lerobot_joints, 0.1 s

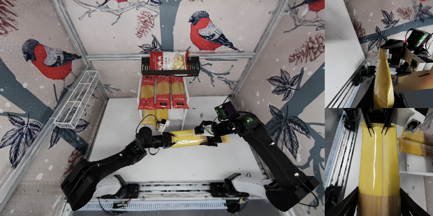R joints 25 70 81 -75 -27 -68, 200 -131 281, 14 57 -81, 97 8 23, 75. L joints -43 70 33 35 41 -74, 191 -25 271, 11 -99 -4, -24 -6 97, 18. Camera -118 58 900, 64 0 -77, -1 -100 -1
{"right_j1.pos": 24.8, "right_j2.pos": 69.9, "right_j3.pos": 81.0, "right_j4.pos": -75.5, "right_j5.pos": -26.7, "right_j6.pos": -68.3, "right_grip.pos": 80, "left_j1.pos": -43.0, "left_j2.pos": 70.3, "left_j3.pos": 33.3, "left_j4.pos": 35.3, "left_j5.pos": 41.5, "left_j6.pos": -74.1, "left_grip.pos": 19}

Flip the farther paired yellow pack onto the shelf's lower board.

{"right_j1.pos": 28.4, "right_j2.pos": 62.6, "right_j3.pos": 78.1, "right_j4.pos": -64.2, "right_j5.pos": -21.6, "right_j6.pos": -69.4, "right_grip.pos": 37, "left_j1.pos": -43.5, "left_j2.pos": 66.4, "left_j3.pos": 36.7, "left_j4.pos": 28.4, "left_j5.pos": 39.0, "left_j6.pos": -61.2, "left_grip.pos": 0}
